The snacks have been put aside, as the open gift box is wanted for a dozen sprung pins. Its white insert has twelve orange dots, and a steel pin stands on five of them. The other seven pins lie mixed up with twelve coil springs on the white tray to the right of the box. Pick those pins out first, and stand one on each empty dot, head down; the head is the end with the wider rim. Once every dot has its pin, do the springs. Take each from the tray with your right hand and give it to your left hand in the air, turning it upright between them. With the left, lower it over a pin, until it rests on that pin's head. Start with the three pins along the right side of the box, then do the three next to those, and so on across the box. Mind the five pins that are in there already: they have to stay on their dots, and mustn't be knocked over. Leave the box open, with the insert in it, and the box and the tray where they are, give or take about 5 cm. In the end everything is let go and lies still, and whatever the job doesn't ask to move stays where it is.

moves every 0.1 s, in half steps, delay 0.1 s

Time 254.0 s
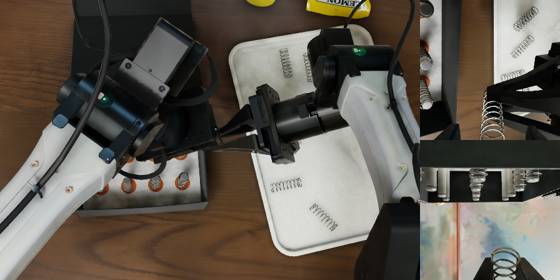C575 R519684296414549483519499402014 L515674296549587512585450516039

L513528494492502503500
L514528492492502503500
L510524495493502502500
L506512496
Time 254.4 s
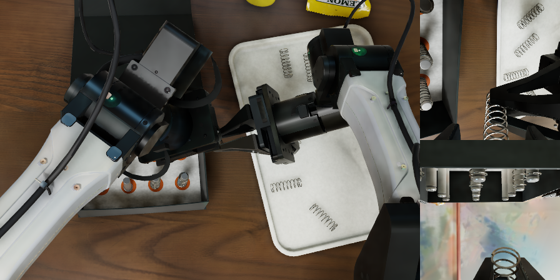C575 R519684296414549483519499402014 L516678296548587509586452517039

L503502499
hold
hold
hold
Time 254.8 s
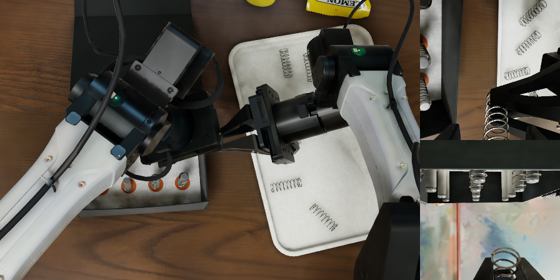C575 R519684296414549483519499402014 L516678295548587508586451517039

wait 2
L499500502502500501461
L500500500502500501461
L499500502501500503486
L497500501501498503487
